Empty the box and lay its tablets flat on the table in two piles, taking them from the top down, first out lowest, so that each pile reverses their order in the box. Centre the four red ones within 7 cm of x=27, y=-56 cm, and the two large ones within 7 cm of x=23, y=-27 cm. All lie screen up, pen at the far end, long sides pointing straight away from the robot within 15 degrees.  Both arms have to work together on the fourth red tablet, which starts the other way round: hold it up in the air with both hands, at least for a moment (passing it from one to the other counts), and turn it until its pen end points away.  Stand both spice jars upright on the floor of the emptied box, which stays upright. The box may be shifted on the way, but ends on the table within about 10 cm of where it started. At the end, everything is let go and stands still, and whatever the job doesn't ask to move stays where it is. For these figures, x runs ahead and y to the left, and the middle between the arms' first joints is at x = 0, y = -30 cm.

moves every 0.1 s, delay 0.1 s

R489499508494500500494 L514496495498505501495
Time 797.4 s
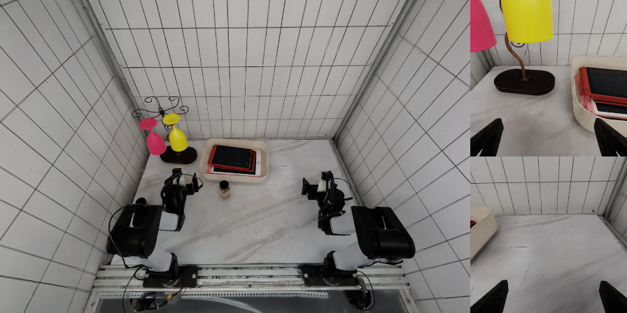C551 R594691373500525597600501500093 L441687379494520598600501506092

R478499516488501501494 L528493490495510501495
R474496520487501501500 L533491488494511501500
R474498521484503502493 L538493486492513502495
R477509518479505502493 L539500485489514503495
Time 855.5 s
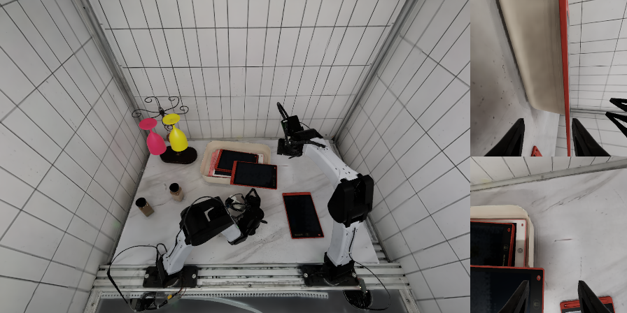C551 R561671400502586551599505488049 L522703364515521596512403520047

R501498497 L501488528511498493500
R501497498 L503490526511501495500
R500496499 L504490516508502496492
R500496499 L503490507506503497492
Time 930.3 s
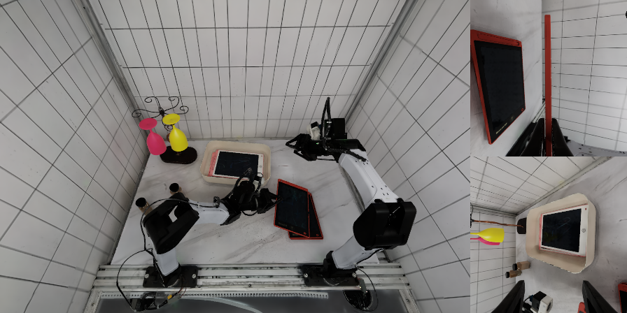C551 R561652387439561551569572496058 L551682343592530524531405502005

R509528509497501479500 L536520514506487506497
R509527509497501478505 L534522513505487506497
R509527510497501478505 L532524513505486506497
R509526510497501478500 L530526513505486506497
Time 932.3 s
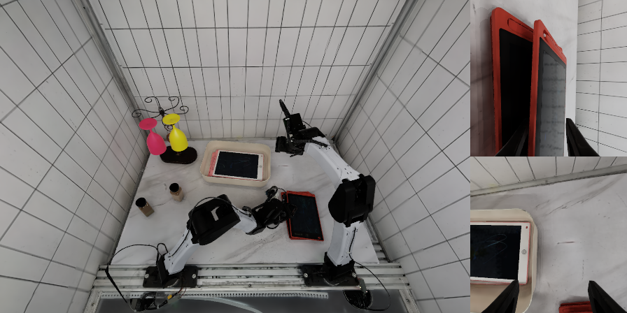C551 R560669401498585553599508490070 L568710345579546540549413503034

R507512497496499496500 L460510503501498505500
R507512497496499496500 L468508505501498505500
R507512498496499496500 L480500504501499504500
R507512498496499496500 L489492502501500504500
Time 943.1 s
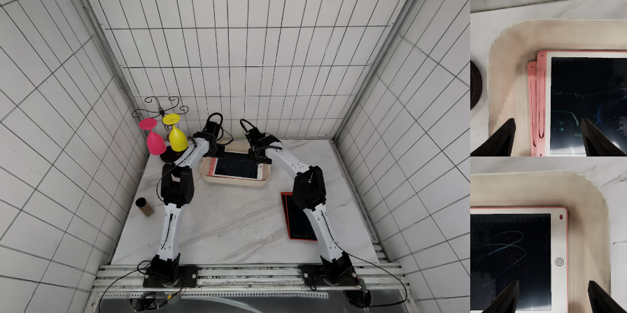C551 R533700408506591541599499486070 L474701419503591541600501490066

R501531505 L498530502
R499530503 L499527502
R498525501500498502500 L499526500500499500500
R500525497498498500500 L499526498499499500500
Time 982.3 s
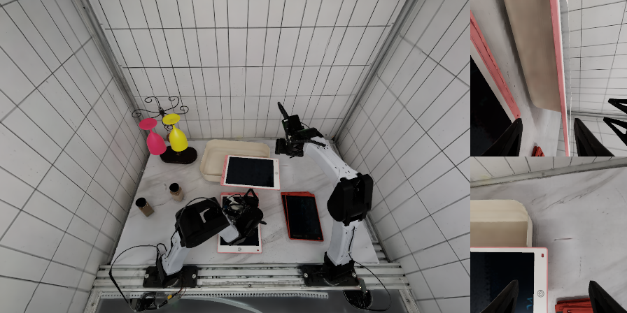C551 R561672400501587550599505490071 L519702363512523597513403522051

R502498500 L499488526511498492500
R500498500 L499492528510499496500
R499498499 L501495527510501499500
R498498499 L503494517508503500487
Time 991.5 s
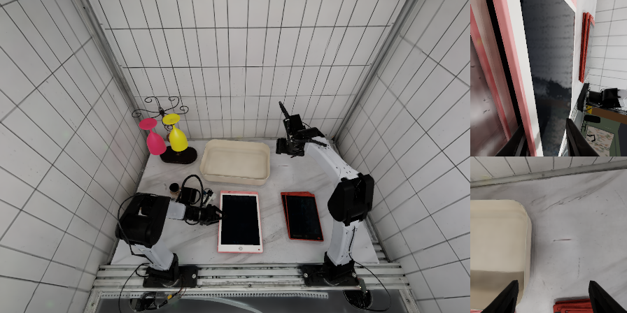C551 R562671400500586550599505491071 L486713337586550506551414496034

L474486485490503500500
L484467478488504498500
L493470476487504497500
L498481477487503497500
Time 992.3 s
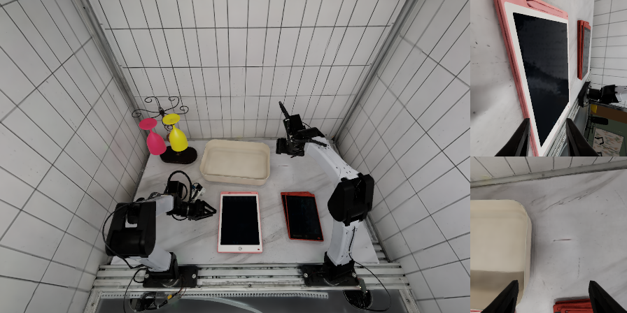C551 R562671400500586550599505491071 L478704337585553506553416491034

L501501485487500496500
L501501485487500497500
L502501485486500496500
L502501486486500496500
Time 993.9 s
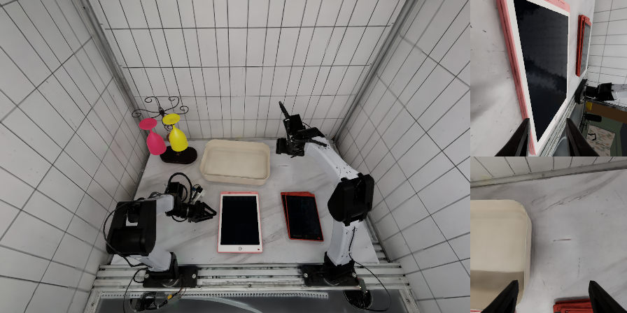C551 R562671400500586550599505491071 L479704335586551502551414495034

L500500493493500499500
L501501493493500499500
L501501493493500499500
L494490497497498505507
L487479501502496511507
L478472507506494517515
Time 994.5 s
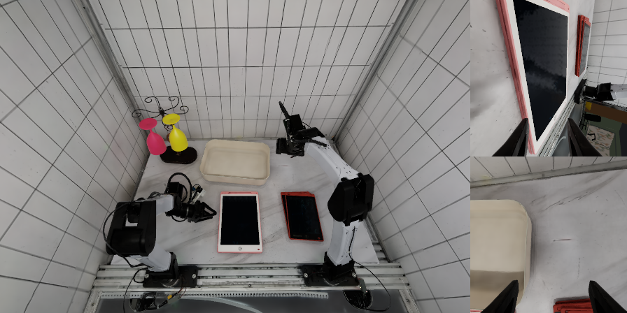C551 R562671400500586550599505491071 L478703335585552503552415495039

L472473510508493521512
L467482509505492522517
L464489507504492523512
L462492507505493524517
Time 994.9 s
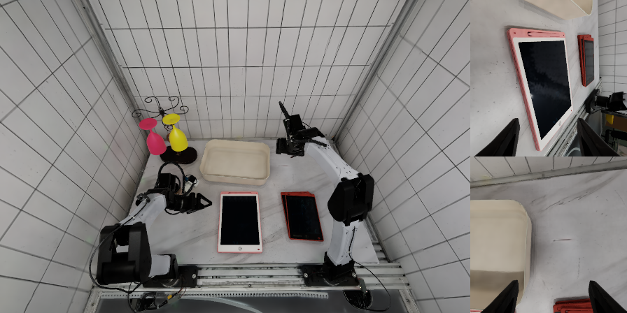C551 R562671400500586550599505491071 L471692342575563519566426485060

L461492509507493525512
L460493511508493525512
L458493512509493525506
L457494514509493525500
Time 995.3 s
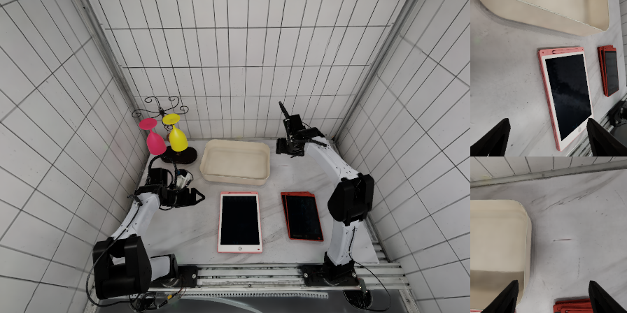C551 R562671400500586550599505491071 L459687347556575534582446482080

L456494516510493525500
L456494517511493524500
L455493519512492525500
L466494515509494519500
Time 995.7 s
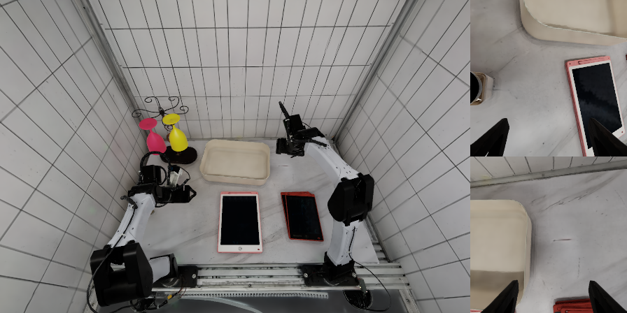C551 R562671400500586550599505491071 L449685352540580544592464482080

L468494516510495518500
L469495516510495517500
L469495516510494516500
L476496510507495513500
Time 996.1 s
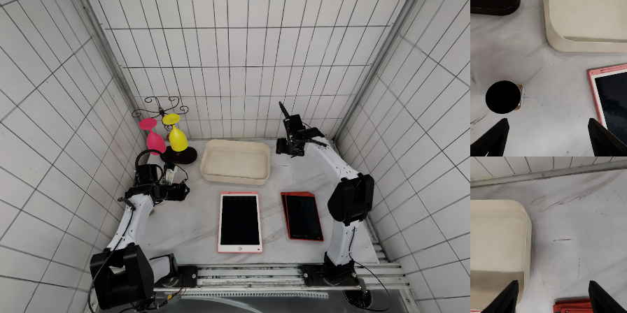C551 R562671400500586550599505491071 L441684356526580554596480482080

L479500507505495511500
L481504505504496510500
L481506505503496509500
L482506504503496509500
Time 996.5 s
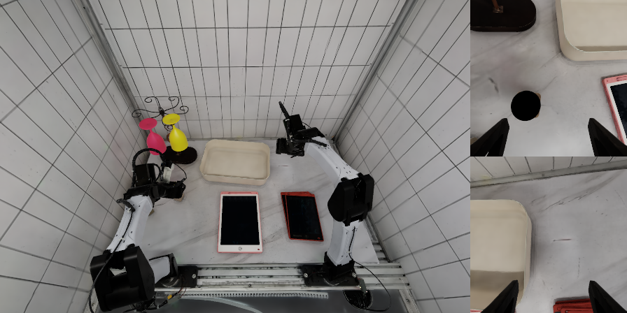C551 R562671400500586550599505491071 L435683360517578560598491483080

L484505504503496508500
L484506503502495508500
L484505503502495507500
L485504503502495507500
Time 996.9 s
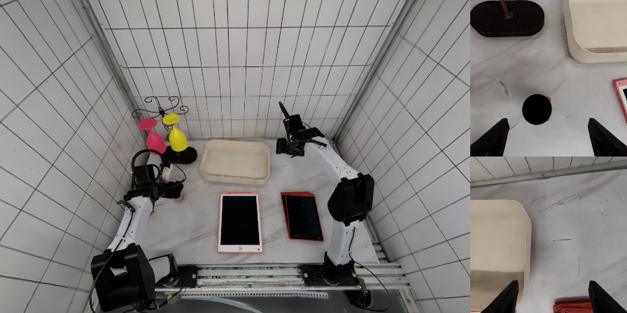C551 R562671400500586550599505491071 L433683362512576563599497484080

L488504501501496505500
L491504499500497504500
L493504498499497503500
L493505498499497503500
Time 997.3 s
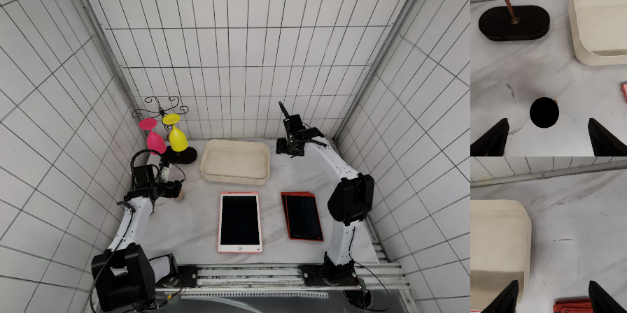C551 R562671400500586550599505491071 L431683363510575565599500485080

L494505497498497502500
L494505497498497502500
L494505497498497502500
L494505497498497502500
L494505497498496502500
L494505497498496502500
L494505497498496502500
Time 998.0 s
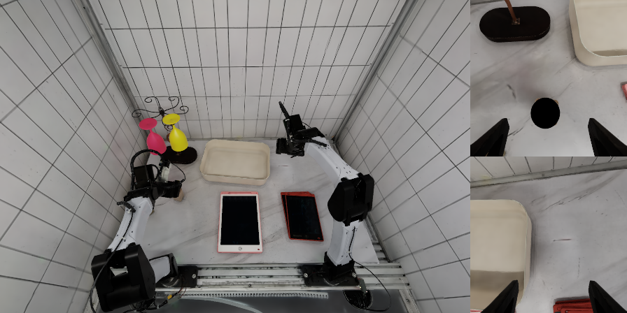C551 R562671400500586550599505491071 L431683363509575565599501485080

L495505497498497502500
L495505497498497501500
L496505497498497501500
L496505497498497501500
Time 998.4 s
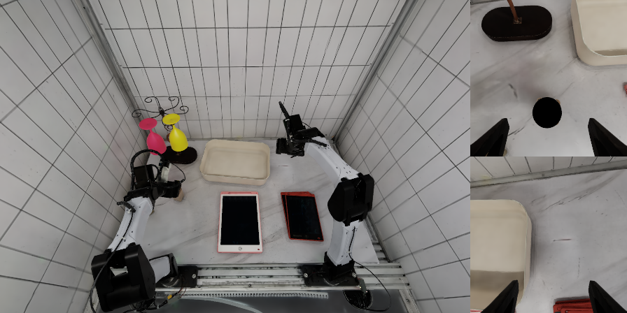C551 R562671400500586550599505491071 L430683363508575565599502486080

L496505497498497501500
L497505497
L497504497
L498504497
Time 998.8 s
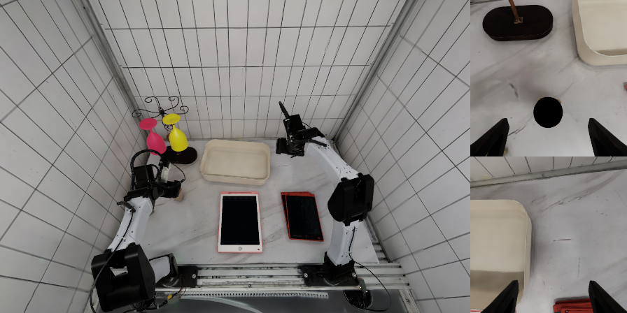C551 R562671400500586550599505491071 L430683363507575565599502486080

L498504497
L498504497
L497504497
L498504497
L498504497
L499503498
L499503498
L500517502
L500531507
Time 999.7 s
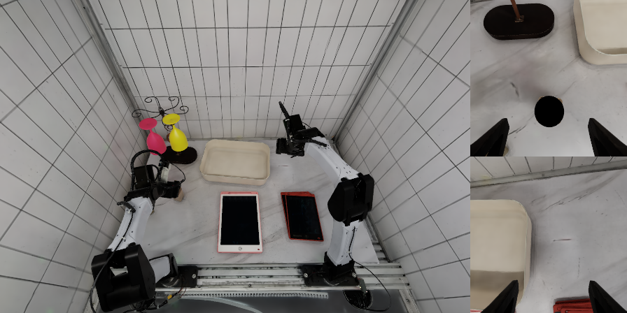C551 R562671400500586550599505491071 L430683362507576565599503487080

L500531507
L500534512
L500532516
L499525515
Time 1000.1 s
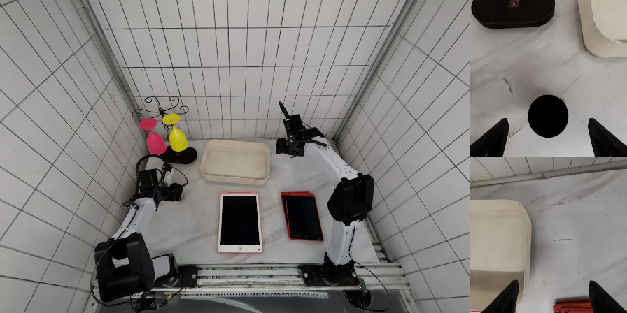C551 R562671400500586550599505491071 L430694363507577563599502487080

L499515510501498500484
L498501508503498500484
L498498506503498500491
L499501504
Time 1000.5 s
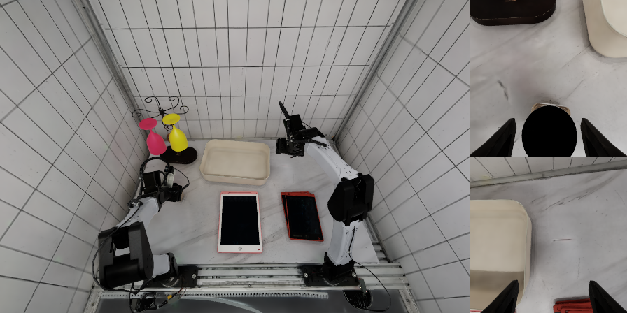C551 R562671400500586550599505491071 L430698366507577564599502487065

L500502501
L500504500
L500504499498499499460
L500504499498499499460
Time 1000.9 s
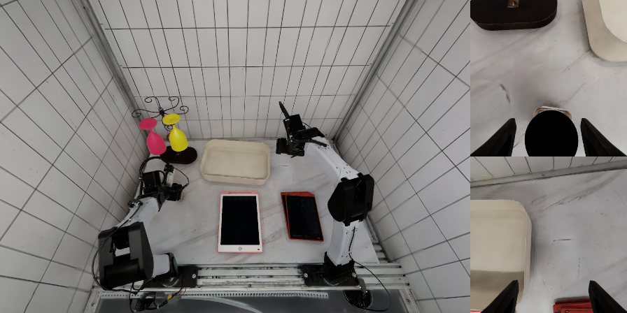C551 R562671400500586550599505491071 L430698367506575565599503487055

L500504499498499499460
L500505499498499499460
L500505499498499499460
L500504499498499499460
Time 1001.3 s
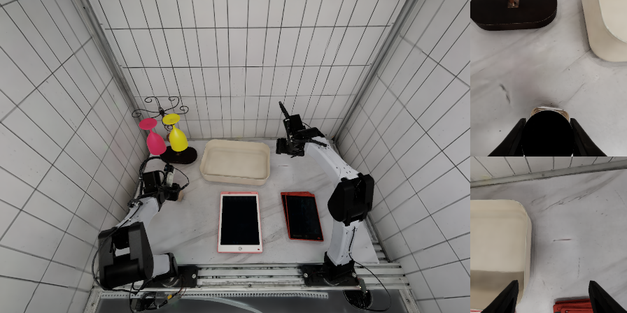C551 R562671400500586550599505491071 L430698367506575565599503487042

L499488492
L498472484
L512456493498502499490
L525443509501504500490
L534449522502505500490
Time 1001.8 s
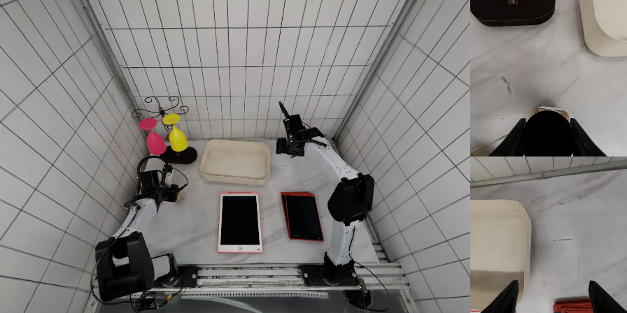C551 R562671400500586550599505491071 L431691364507577563599502487042

L538463521500504499490
L532478518497501499490
L530486519496500499490
L531484522498500500490
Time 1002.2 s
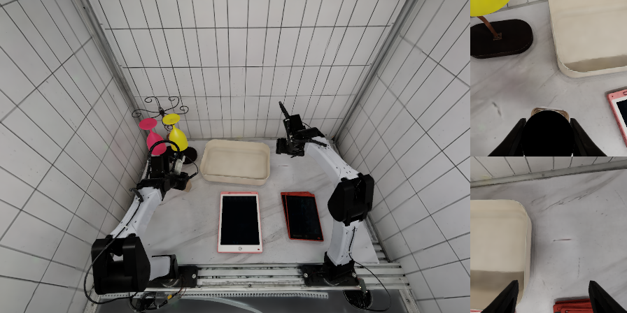C551 R562671400500586550599505491071 L446680371513577563597502477042

L532482525500500500490
L533481527502500500490
L533483528502500499490
L533485527502500499490
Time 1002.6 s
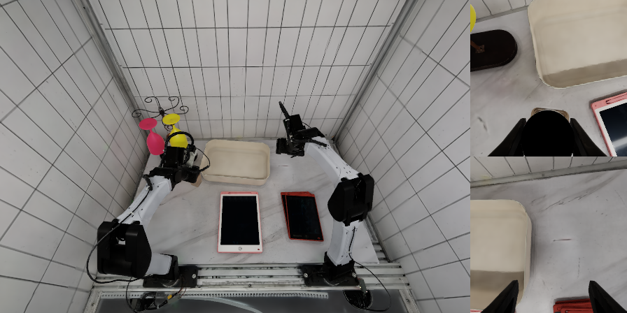C551 R562671400500586550599505491071 L456677377516578561596502472042

L534486528502500499490
L535487529502500500490
L535488529502500500490
L536490529502500500490
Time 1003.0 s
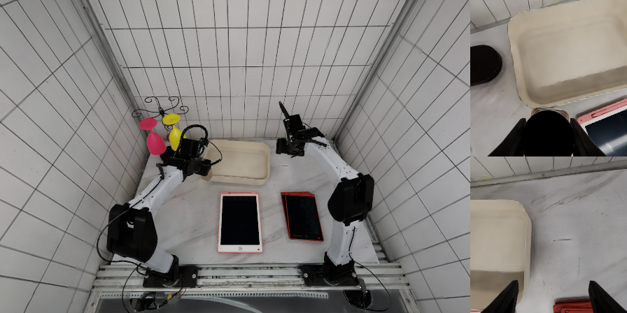C551 R562671400500586550599505491071 L469675384519578560595502468042

L536492528502500499490
L536493528502500499490
L536496528502501499490
L537497529502501500490
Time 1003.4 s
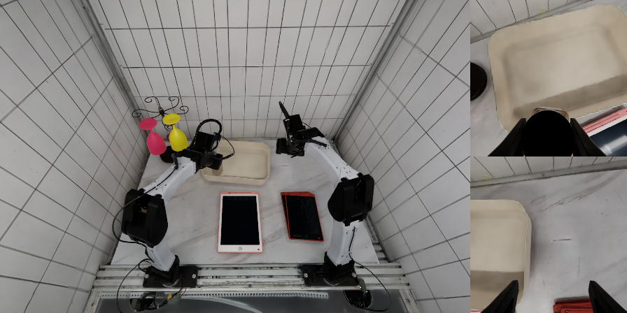C551 R562671400500586550599505491071 L481675392522578559593502463042

L537499528502501500490
L537501527502501499490
L537504526502501499490
L536506526502501499490
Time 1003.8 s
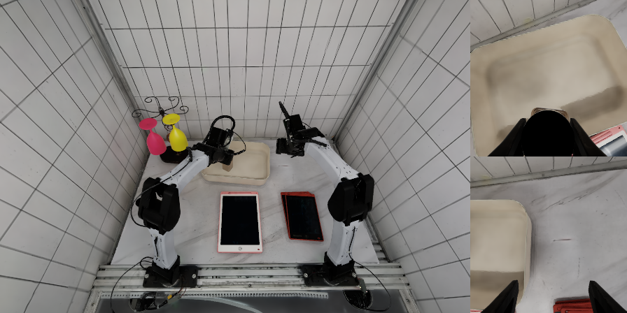C551 R562671400500586550599505491071 L494678399524578558591502459042

L534512526502502500490
L532517524502502500490
L530520523502502499490
L521525518503501499490
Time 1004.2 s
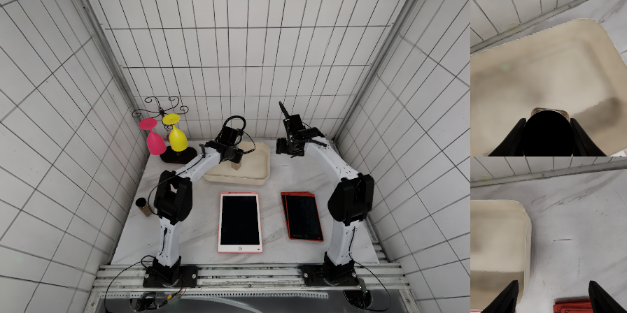C551 R562671400500586550599505491071 L504684405526579555589502455042

L514527515505500498490
L508523512505499498490
L505522510505499498490
L505518510505499498490
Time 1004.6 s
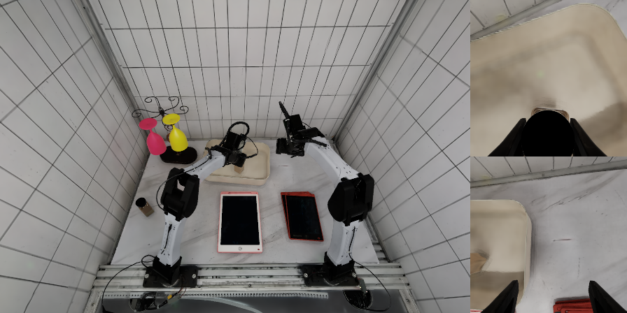C551 R562671400500586550599505491071 L507694407527579554589502454042

L504514509504499498490
L504507509504499498490
L503505507503499499490
L502506506502499500527
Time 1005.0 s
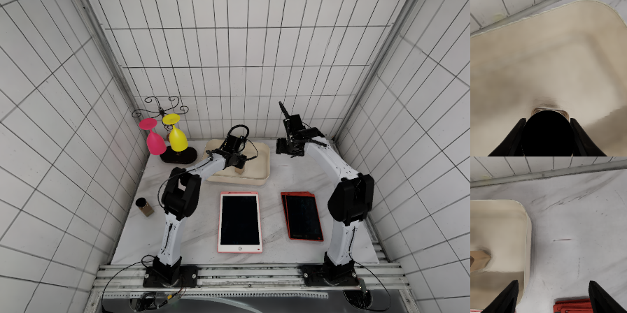C551 R562671400500586550599505491071 L508697408528578557589501454042

L502506505501498500527
L502506505501499500525
L501507503
L501508503
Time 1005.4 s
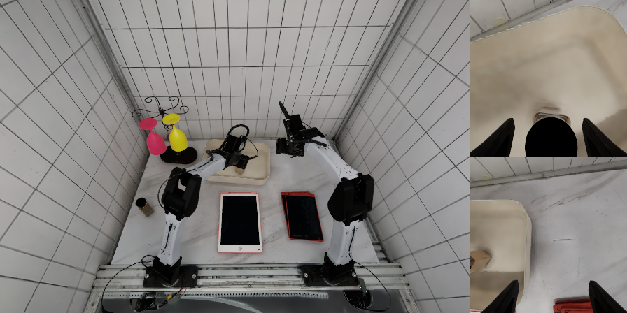C551 R562671400500586550599505491071 L508696408529576558589501454068

L501508502
L497486496
L494464490
L494464491
L497464495
L499473499
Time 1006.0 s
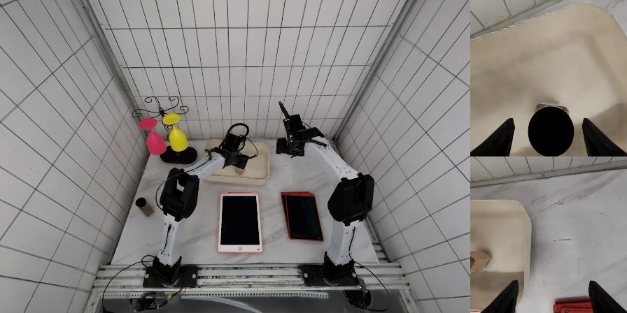C551 R562671400500586550599505491071 L507690407528577557589501454068

L499487498
L499493498
L499492499
L500492499
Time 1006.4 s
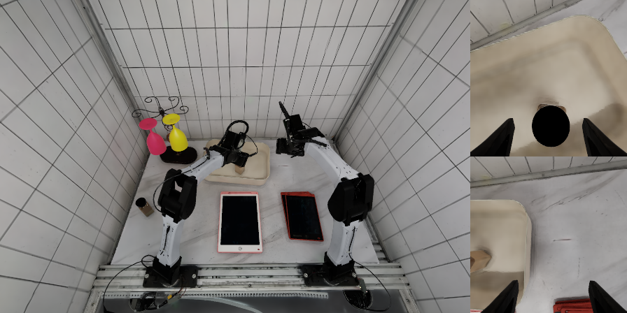C551 R562671400500586550599505491071 L507689406528577557589501454068

L500491500
L500491500
L500491500
L500491500
L500491500
L500491501
L500491501
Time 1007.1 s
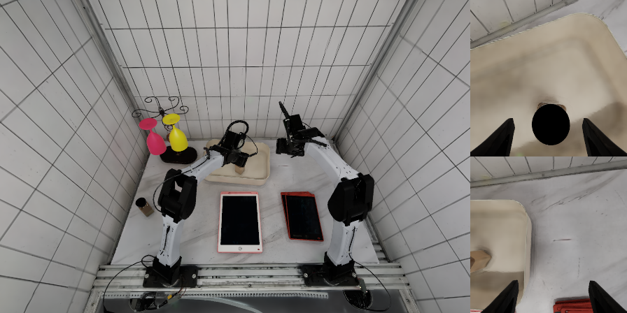C551 R562671400500586550599505491071 L507689406528578556589502454068

L500493500
L500495500
L500495500
L500494500
L500494500
L500494500
L500494500
L500494500
L500495500
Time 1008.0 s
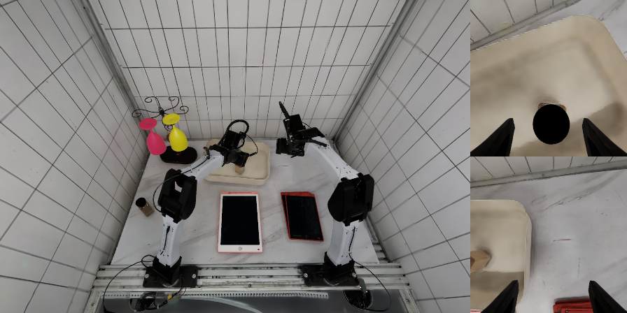C551 R562671400500586550599505491071 L507688406527578557589502454068

L500496501
L500497500
L500497500
L487497493502495500505
L474497485503492500505
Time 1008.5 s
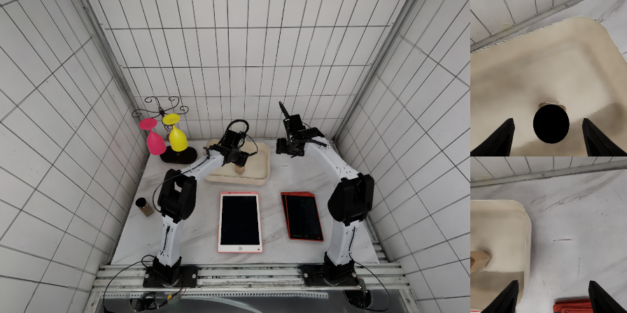C551 R562671400500586550599505491071 L507688406527577557589502455069

L463498478503489500500
L472497488503491499500
L471498492504489499500
L466502491504488499500
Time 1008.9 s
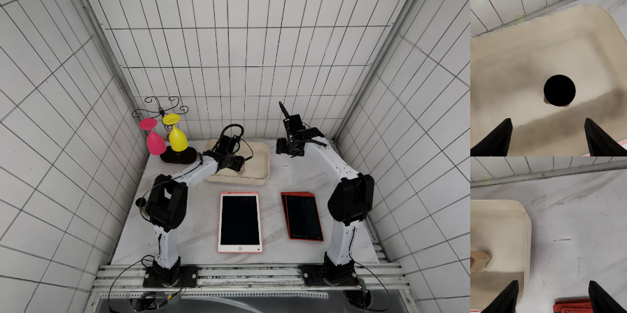C551 R562671400500586550599505491071 L499686398523577560592503460073

L458507482503487500500
L468503489503489499500
L469499491505489499500
L468500489505488499500
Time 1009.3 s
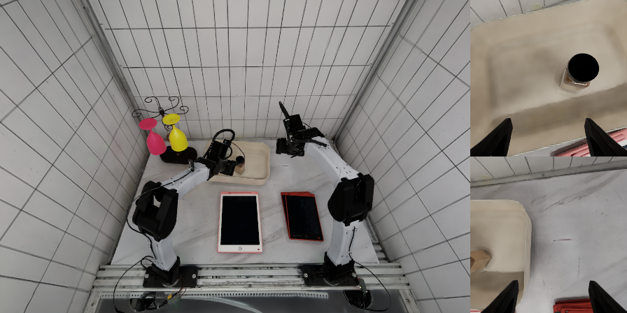C551 R562671400500586550599505491071 L489685393516575564595504470073

L459505481504487500500
L468504488503489500500
L468502490504489499505
L466503488504488499505
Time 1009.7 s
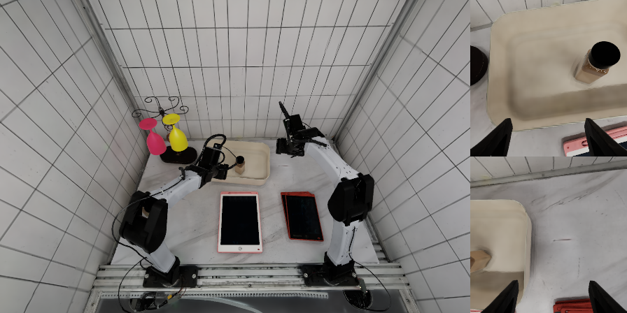C551 R562671400500586550599505491071 L480685387511573567598505479074

L458507480503487500500
L467505487502489500500
L469503488503489500500
L467505486503489500500
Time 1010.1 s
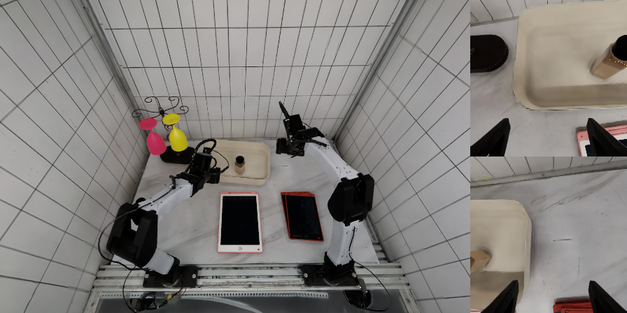C551 R562671400500586550599505491071 L470684382504571570599505489077

L458509478502487500500
L467507485501489500500
L468505486502489500500
L467508484502489501500
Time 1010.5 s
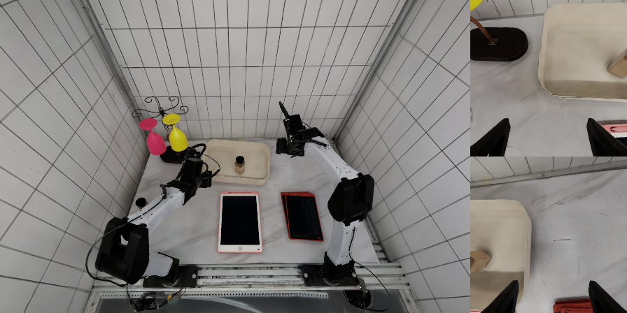C551 R562671400500586550599505491071 L459683376497568573600505500077

L458511477501487501500
L468509484501490501500
L469507485501490500500
L467509482500489500500
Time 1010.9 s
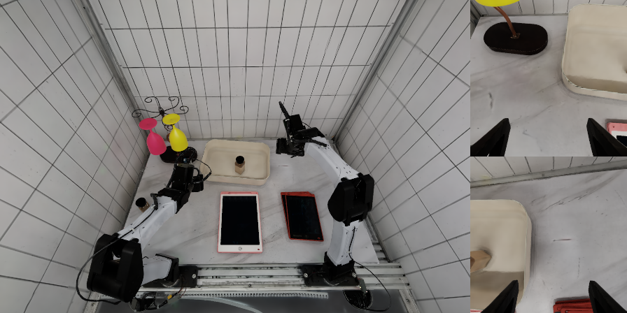C551 R562671400500586550599505491071 L449683370490566574599505509077

L459511476500487500500
L469510481500490501500
L470512480499491501500
L467514478498490501500
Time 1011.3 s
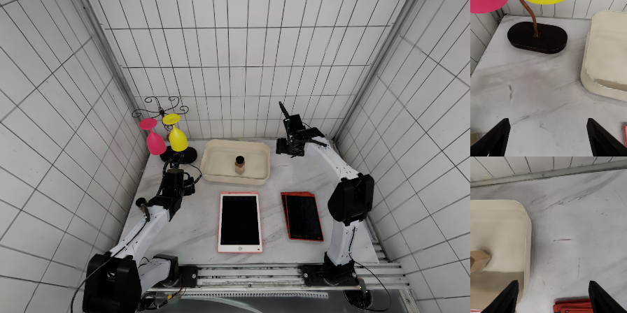C551 R562671400500586550599505491071 L440682365482564575598504519077

L459515473498488501500
L471513480498492501500
L474514480497493500500
L472516479497493500500
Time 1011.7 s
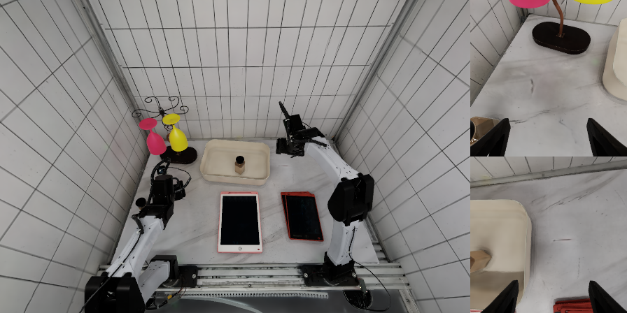C551 R562671400500586550599505491071 L429681359473561574595503532077

L464517473497491500500
L475516480497494500500
L478515481497496500500
L475516480497495500500
